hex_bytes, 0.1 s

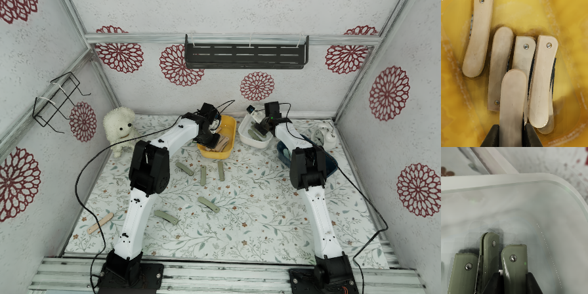R 197 757 778, -13 66 74, 66 -49 56, 24. L -50 738 625, 19 91 37, 88 1 -48, 22. Camera 792, -1 77 63, 100 1 0

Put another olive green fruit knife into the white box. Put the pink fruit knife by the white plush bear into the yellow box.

7EB7F38188068017EFFFF7E7805821800800800FFA
